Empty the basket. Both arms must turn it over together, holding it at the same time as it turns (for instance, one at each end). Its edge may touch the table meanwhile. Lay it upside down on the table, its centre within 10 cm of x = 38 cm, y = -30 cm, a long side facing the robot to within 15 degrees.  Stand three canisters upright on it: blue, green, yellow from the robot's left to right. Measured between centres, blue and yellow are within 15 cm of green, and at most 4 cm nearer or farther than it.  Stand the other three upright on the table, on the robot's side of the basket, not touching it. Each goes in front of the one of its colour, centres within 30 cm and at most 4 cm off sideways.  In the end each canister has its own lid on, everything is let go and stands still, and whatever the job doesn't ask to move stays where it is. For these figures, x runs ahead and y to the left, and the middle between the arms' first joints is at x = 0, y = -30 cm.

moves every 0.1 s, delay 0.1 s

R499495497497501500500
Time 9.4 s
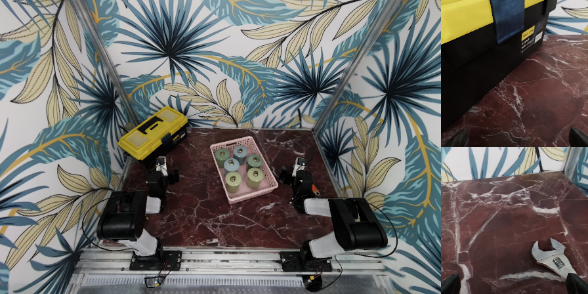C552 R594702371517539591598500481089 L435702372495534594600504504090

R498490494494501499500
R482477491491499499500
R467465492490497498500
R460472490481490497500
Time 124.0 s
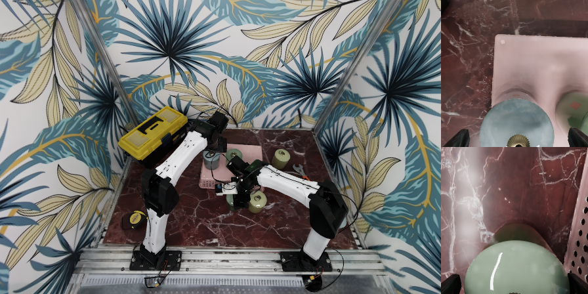C552 R519701330474597496494502600089 L493671380502590544600500496088

R549448541501519500500 L442481454495498501500
R559461548501535500500 L429483448499496500500
R564477547500542499500 L425491442500497499500
R565481551501544499500 L431495447503499497500
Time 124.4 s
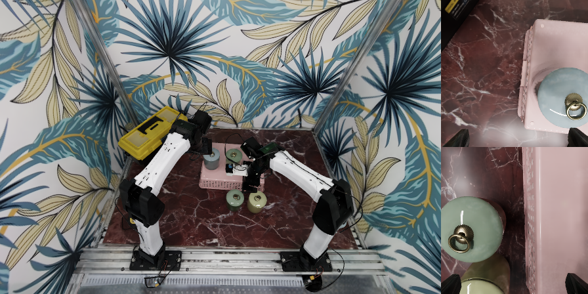C552 R531690345473596502516502599089 L472665368495591541600504503088

R567482557503543499500 L435502451503500497500
R568484560503542499500 L437508452502501497500
R568491561502544498500 L439510454502501497500
R568498561500547497500 L441510455503502496500
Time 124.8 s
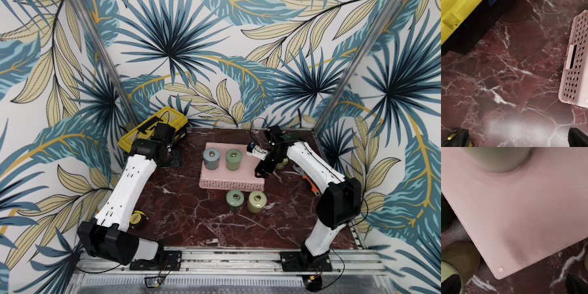C552 R552687362476596514558503581089 L444664352490590543599504513088

R562499555500549497500 L447513459503504496500
R557497550501550497500 L452516463503506496500
R553498546502536497500 L470520474502508496500
R553499547503522498500 L484522484501509496500
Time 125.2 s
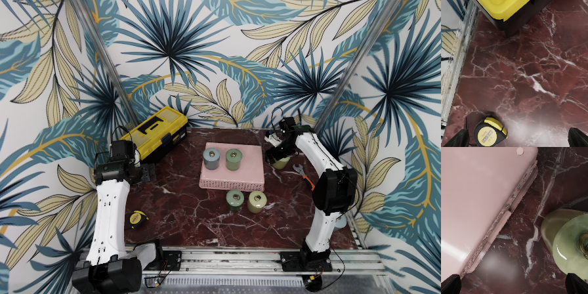C552 R570690379485597521589504546089 L420667337485589543597504524088

R545504538503511497500 L502516495501510496500
R536508525501506497500 L509510501502509496500
R520503511501502497500 L511504503503507496500
R510494507502499497500 L511504502503506496500
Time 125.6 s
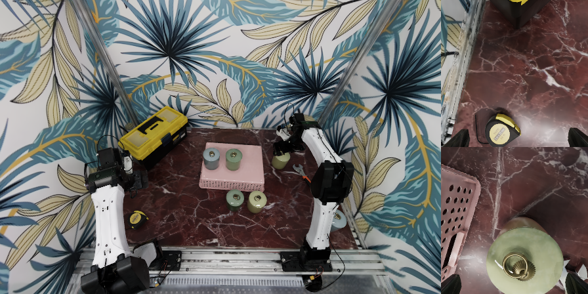C552 R583695390489597522595504531089 L415670334487590542598505521088

R506488506504499497500 L511505501502505496500
R506488506504499497500 L511505501502504496500
R506489505503499497500 L510503501502503496500
R506489505503499497500 L507501501502503497500
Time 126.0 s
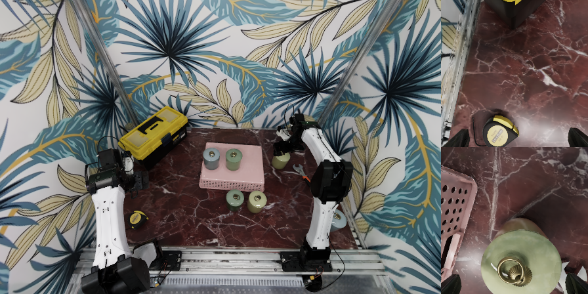C552 R584696390489597522595503531089 L416671334489589543598503519088

R505490504503499498500 L504500501
R504495501 L503501501
R503498498
R502498498
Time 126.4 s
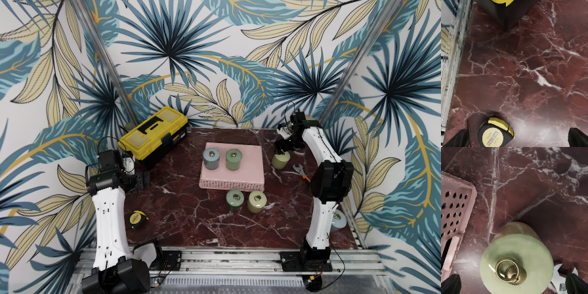C552 R584694392490596525595501532089 L418671334492589545599500516088

R502498498
R501498499
R501498499
R501498499
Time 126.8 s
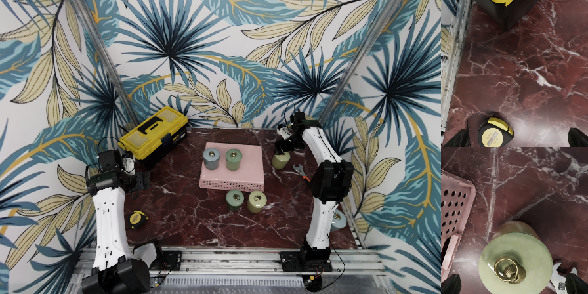C552 R585694392491597524595501533089 L418672334492589545599500516088

R501498500
R501498500
R500498500
R499498500
R499498500
R499498500
R499498500
R499498500
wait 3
R500502501
R501506502502500500500
R501516502
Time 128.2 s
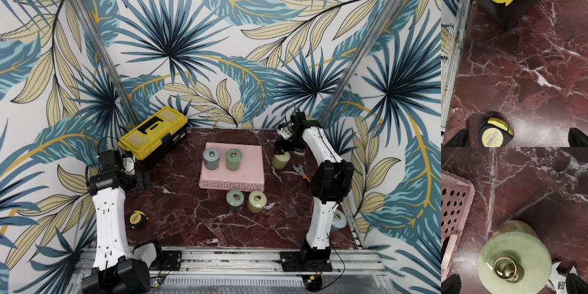C552 R585694391491597524595501532089 L418672334492589545599500516088

R501526502
R501530503
R501530504
R501523504502500500500
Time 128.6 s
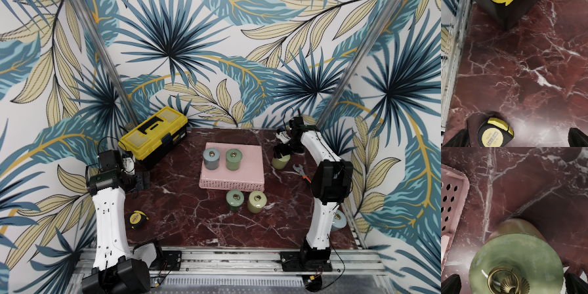C552 R585701390491597523595501532089 L418672334492589545599500516088

R501517504
R501509505
R501508503
R501505502
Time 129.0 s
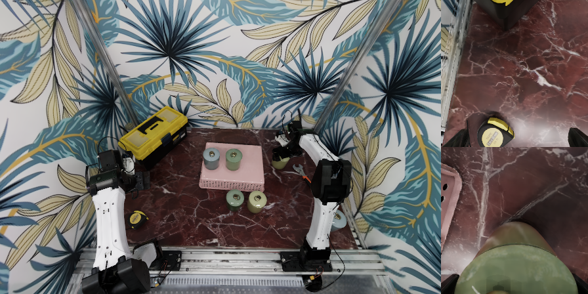C552 R585706390491597524595501532089 L418672334492589545599500516088

R501504502
R501503501
R501504501
R501503500
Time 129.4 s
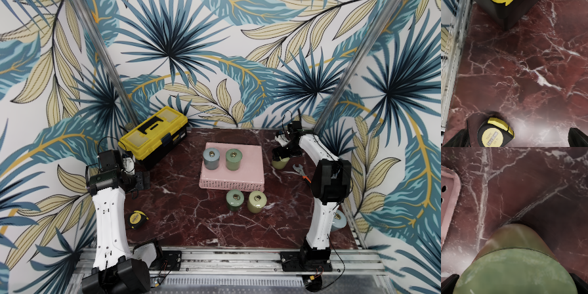C552 R585706391491597525595500532089 L418672334492589545599500516088

R501502500
hold
hold
hold
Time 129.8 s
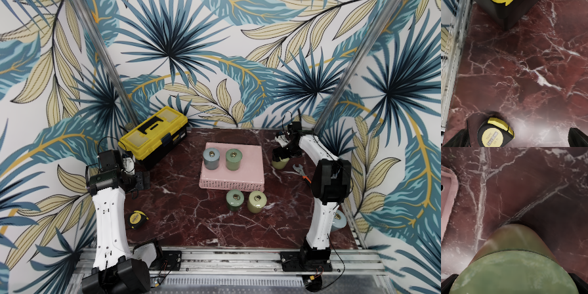C552 R585707391491596525595500532089 L418672334492589545599500516088

hold
hold
R500499500499500500460
R500499500500500500460
R500499500500500500460
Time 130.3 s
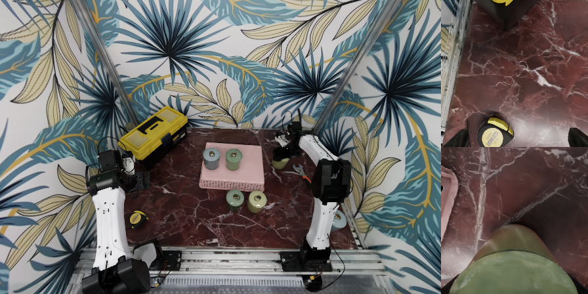C552 R585707391491596525595500532079 L418672334492589545599500516088

R500498500499500500460
R500491497498500500460
R500483495497500500490
R500470494497500500490
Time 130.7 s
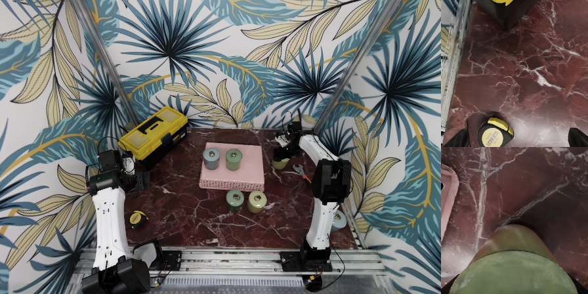C552 R585707389491597523595501532079 L418672334492589545599500516088

R500458497498501500490
R494441496
R489429493499502500490
R471432487500503500490
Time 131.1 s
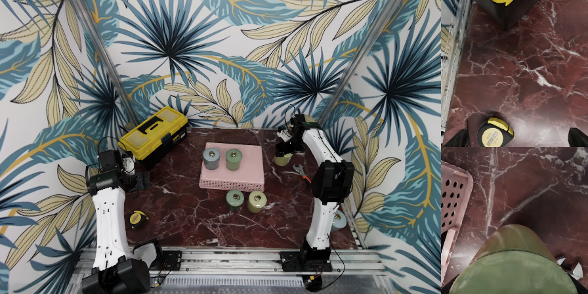C552 R585693389491597523595501532079 L418672334492589545599500516088

R454442480499503499490
R432469471496502500490
R422482468497502500490
R426495471498503500490
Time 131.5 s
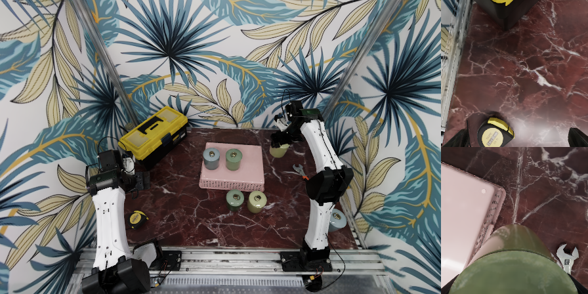C552 R570674385491596526595500533079 L418672334492589545599500516088

R434496475501504500490
R454501483504505500490
R468506490506505501490
R484510499506505501490
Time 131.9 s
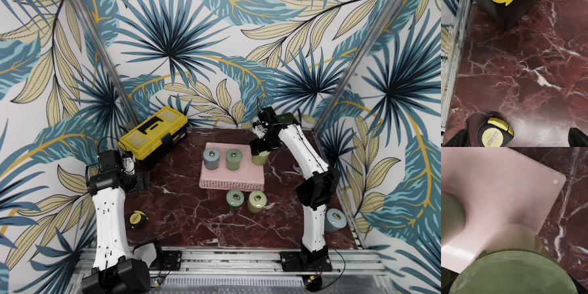C552 R548677375490598519593502536079 L418672334492589545599500516088

R492510508507504501490
R496507512508503501490
R497505511508502501490
R497501509508502501490
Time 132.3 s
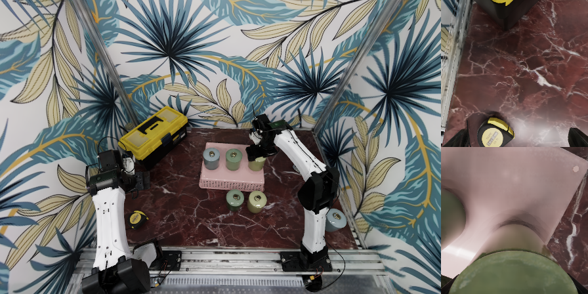C552 R546684373492598518594502534079 L418672334492589545599500516088

R497498509508502501490
R497498509507502501490
R497500508506502501490
R498500507505502501490
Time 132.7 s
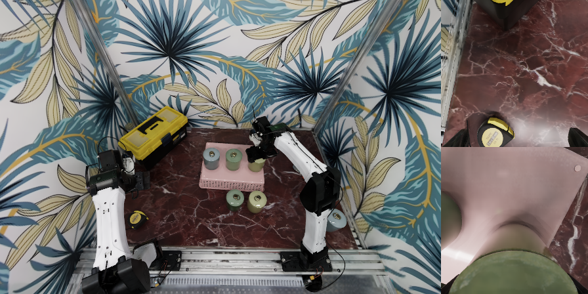C552 R547686373491598520594502533079 L418672334492589545599500516088

R498500507504501500490
R497499507504501500490
R497499507504501500490
R497499507504501500490
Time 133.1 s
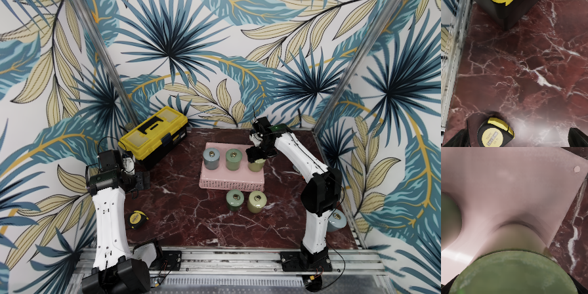C552 R547686373491597521594502533079 L418672334492589545599500516088

R498499507503501500490
R498499506503501500490
R498499504
R498500503
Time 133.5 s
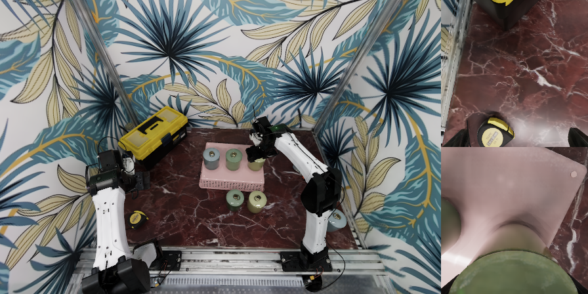C552 R547686375491597524595501532079 L418672334492589545599500516088

hold
hold
R498500499
R499501498
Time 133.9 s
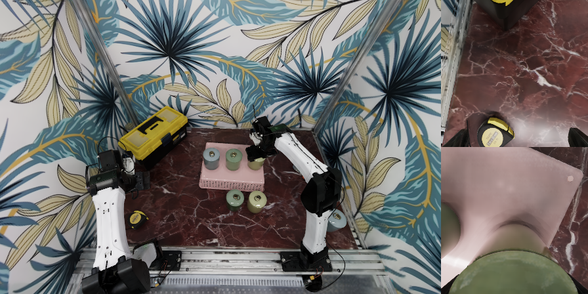C552 R546686376491596525595500532079 L418672334492589545599500516088

R499501499
hold
hold
hold
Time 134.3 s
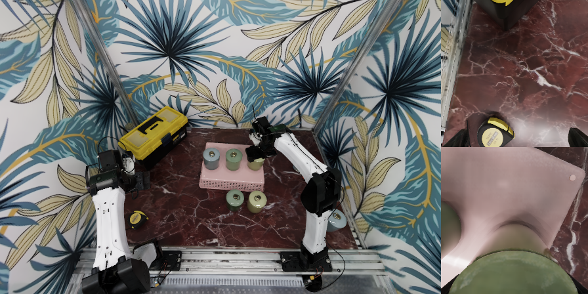C552 R546686375491597525595500532079 L418672334492589545599500516088

R500499500500500500514
R500499500500500500511
R501491498499500500510
R502483495
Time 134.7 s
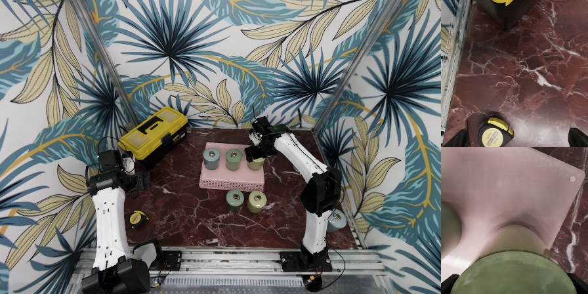C552 R546686376491596525595500532088 L418672334492589545599500516088

R502470495500500500500
R503464493500499500500
R519462481500500500500
R535463469501501500500
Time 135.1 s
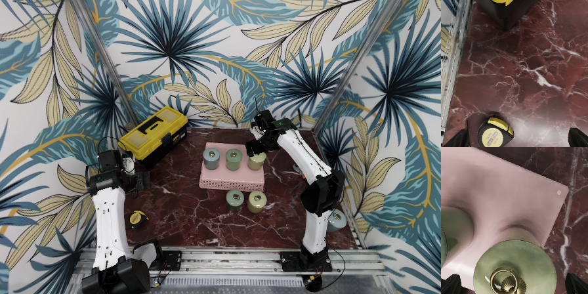C552 R545674377488594531595501532088 L418672334492589545599500516088

R556479453498512500500
R569491446497523500500
R573508444495527500500
R569519448495526500500
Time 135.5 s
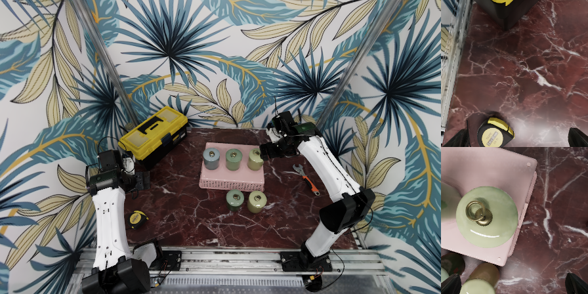C552 R561666362491594534598502520088 L418672334492589545599500516088

R567525451495523500500
R566525452496521499500
R565524452497520499500
R564524451497519500500
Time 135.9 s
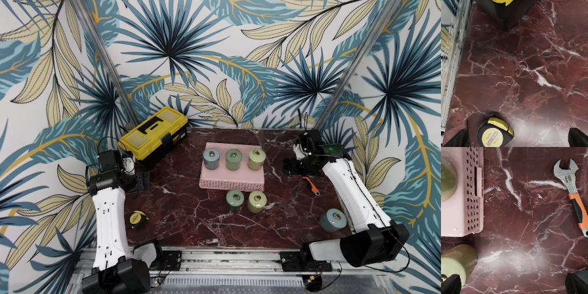C552 R583672345500595531600502494088 L418672334492589545599500516088

R564525451497519500500
R562525450496519501500
R560527451496521501500
R558528452496523502500
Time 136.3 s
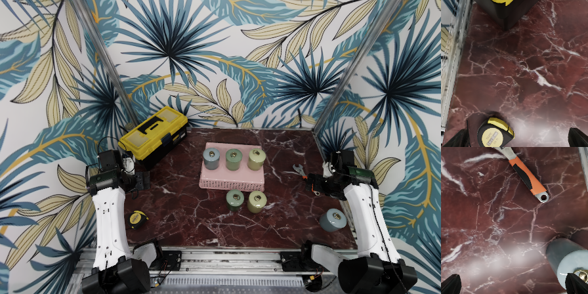C552 R606678328511595529594500465088 L418672334492589545599500516089

R551530457497513502500
R545530463498503502500
R530528473499497503500
R518527482499495503500
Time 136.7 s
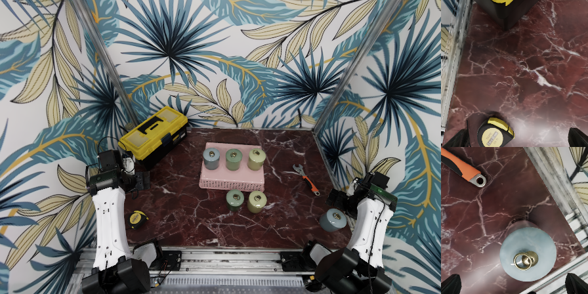C552 R625686312518596523583498444088 L418672334492589545599500516089

R505519493500494503500
R499513499500494504500
R497507501500496504500
R496507500500497504500
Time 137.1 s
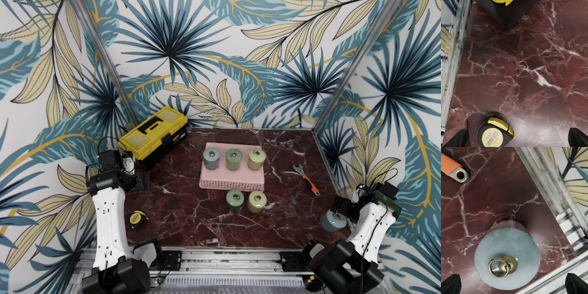C552 R629690309518596523584497446088 L418672334492589545599500516089

R496507499499498505500
R496507499499499505500
R496507498499499504500
R496505498499499503500
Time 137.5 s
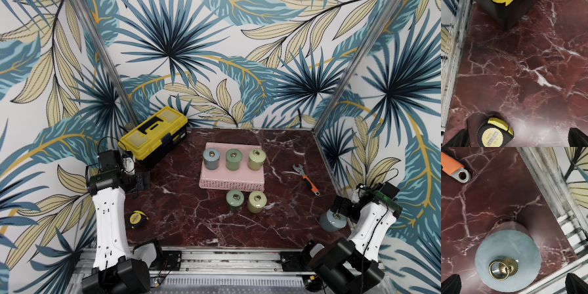C552 R629691309516596524585499448088 L418672334492589545599500516089

R496503498
R498502499
R498501499
R498501498
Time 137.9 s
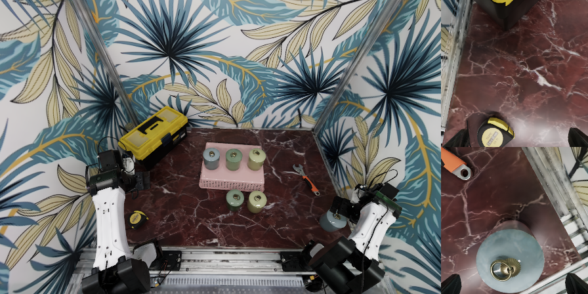C552 R628691309514596524586500448088 L418672334492589545599500516089

R499501499
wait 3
R500504501
R500508503501501499500
R500519503
R503525505502501497500
